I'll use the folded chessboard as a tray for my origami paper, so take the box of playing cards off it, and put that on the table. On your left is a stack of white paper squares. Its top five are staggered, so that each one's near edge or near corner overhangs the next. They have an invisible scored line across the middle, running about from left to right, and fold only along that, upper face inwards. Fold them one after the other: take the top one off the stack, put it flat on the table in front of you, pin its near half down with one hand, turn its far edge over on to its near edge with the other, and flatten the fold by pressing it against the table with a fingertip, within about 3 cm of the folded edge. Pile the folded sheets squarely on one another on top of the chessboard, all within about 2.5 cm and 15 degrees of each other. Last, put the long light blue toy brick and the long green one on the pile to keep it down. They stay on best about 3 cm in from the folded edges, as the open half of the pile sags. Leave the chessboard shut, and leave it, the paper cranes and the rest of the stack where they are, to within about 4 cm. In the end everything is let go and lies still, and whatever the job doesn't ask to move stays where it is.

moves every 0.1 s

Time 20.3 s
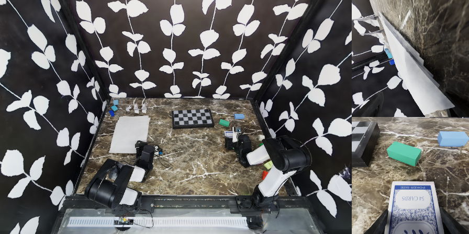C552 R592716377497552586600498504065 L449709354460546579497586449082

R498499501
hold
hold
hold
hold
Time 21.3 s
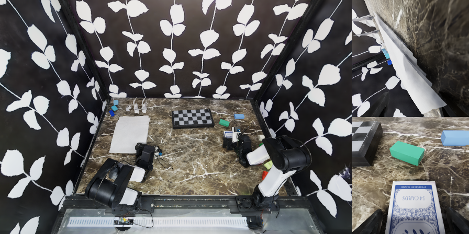C552 R591716377495552585600500506087 L448710353459548577497584446065

R501498501 L501495503503500498500
R501498501 L502494503503500499500
R501498501 L502494503503500499483
R501498501 L501495503503500499483
R501498502 L501495503503500499491
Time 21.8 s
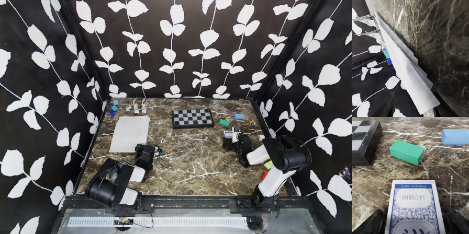C552 R591716376495552585600500506087 L448710353459548578497584446049

R501498502 L501495502
R500498502 L501497501
R500498501
R500483502 L500500500500500500483
R500468502 L500500500500500500483
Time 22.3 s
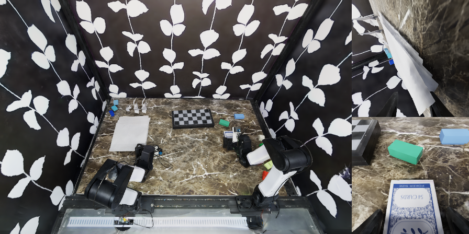C552 R591716376496553585600500505087 L449709354460547579498586448042

R499461502 L500500500500500500491
R498459500500498499500 L500500500500500500483
R498468495495498498500 L500500500500500500483
R498482492493498497500 L500500500500500500491
R490486492491493494500 L500497500500500500483
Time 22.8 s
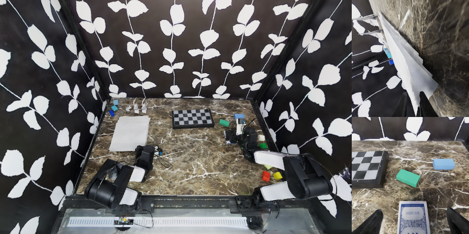C552 R591696378495548588600500505087 L449709354460547579498586448011

R484493490488488490500 L500494501500500500484
R475493489486483486500 L500488501
R469490489487479484500 L500485502
R470493488487478484500 L503474501
R473497486486479485500 L505466499497500501500
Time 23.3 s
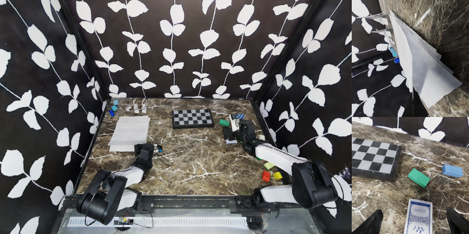C552 R583690378489559580596486523087 L449700355460543581499588452000

R478501486488482487500 L505470495495500502500
R478500487489482488500 L504472491493499503500
R478502488489482488500 L502476488491499504500
R479502490490483489500 L501478489491498504500
R478504490490483489500 L501472490493498504500
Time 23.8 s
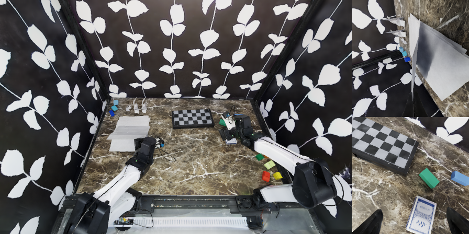C552 R575687376484568571588476542087 L453685355462543582500588453000

R479507489489482488500 L502469489493498504500
R481507489489483489500 L501472489494498504500
R479506489489481488500 L498482491495498503500
R476507488488480487500 L495496492495498504500
R472507487487477485500 L495504494495498504500
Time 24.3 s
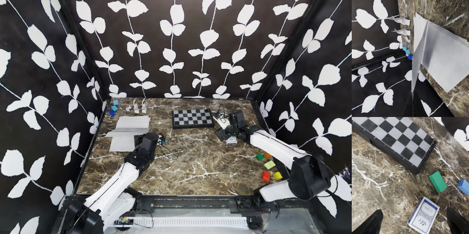C552 R568687374482578561574470560087 L454676353461545580499587450000

R472507487486476484500 L496502496496498503500
R475507485485477484500 L497500498498499502500
R477508484485477484500 L498499499
R478508483485477483500 L499498500
R478509482484476483500 L499497500
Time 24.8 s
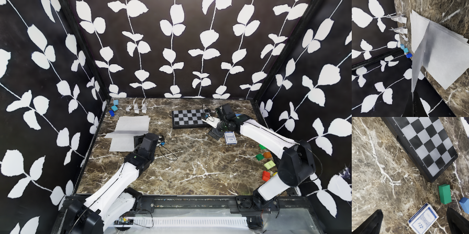C552 R557686373483587546550467581087 L453677352460547579498586448000

R486509483487482487500 L500497501
R489509483488484488500
R491509482488485488500
R488507486489485488500
R492507488491488491500
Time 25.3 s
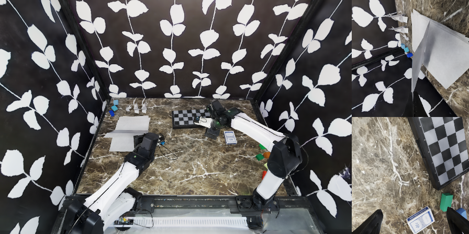C552 R550686371488593534530471591087 L453676352459546579498586449000

R496508487492490492500
R497507487492491492500
R493506489492490492500
R491506489492489492500
R492507489491489491500
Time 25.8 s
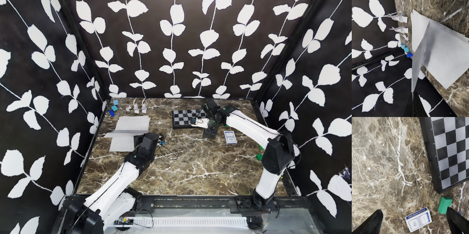C552 R548686370491595530521473594087 L453677352459546579498586448000

R496507488492491493500
R499507489493494494500
R502507489494496496500
R501506491495497497500
R500506492496497497500
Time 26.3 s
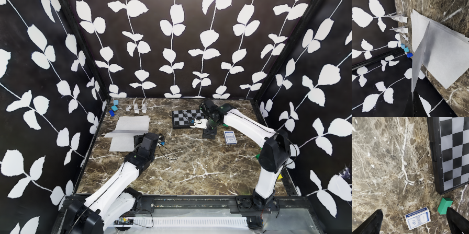C552 R547687369494596526515475596087 L453677352459546579498586448000

R500506492496497497500
R500505494496497498500
R500503496497498499500
R500501498
hold
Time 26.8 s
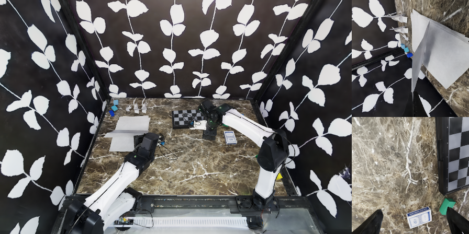C552 R547688368496597523512478597087 L453677352459546579498586448000

hold
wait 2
L515501497
L529502494
L539502491499500500500
L524501491500497499500
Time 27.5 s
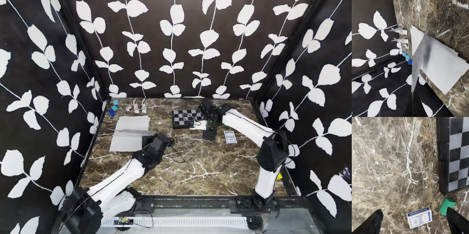C552 R547688367496597522512478597087 L464677352464547581494585448000

L520501489501494500500
L521502487501494500500
L530503487500495501500
L520502489500495500500
L517501489501494501500
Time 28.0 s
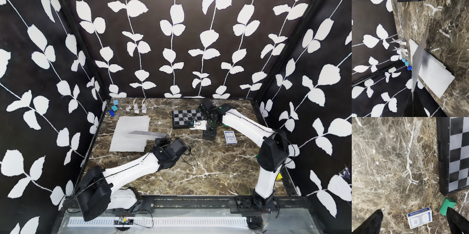C552 R547688367496597522512478597087 L480678349466549581495584447000

L520501488501494501500
L528502487501496502500
L519502489501496502500
L516501489501495502500
L519500489501496503500
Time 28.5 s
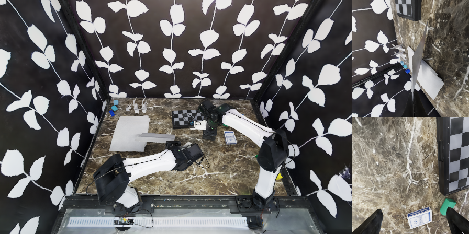C552 R547688367496597522512478597087 L493679346467549580496584447000

L528500489501497504500
L519501490501497504500
L516500491501497504500
L518499491501497505500
L527499490501498505500
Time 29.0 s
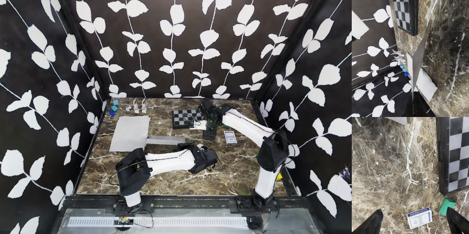C552 R547688368496597522512478597087 L509679343467550580498584447000

L520501490501499505500
L517501490500498506500
L518501491500498507500
L528501491500499506500
L518503491499499507500
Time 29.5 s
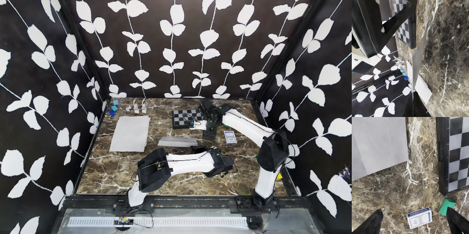C552 R547688368495597522512478597087 L525680340469549581498585448000

L516505488499499507500
L517508488498499508500
L523511487498499507500
L520521482498499508500
L513528479498499508500
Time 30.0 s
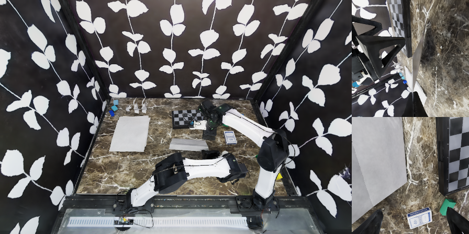C552 R547688368495597522512478597087 L539684335471550582498585447000

L506531479498498509500
L502535479498498508500
L500536480498497507500
L497535481498497506500
L495535484499497506500
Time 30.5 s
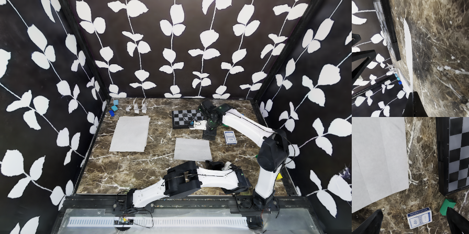C552 R547688368495597522512478597087 L545697327469551581496584446000

L493534486499498506500
R495514498493500499500 L491534488500498505500
R490528497486500499500 L489534490500498505500
R491527497486500499500 L487526493500498506500
R490535494482500498500 L486518497500498506522
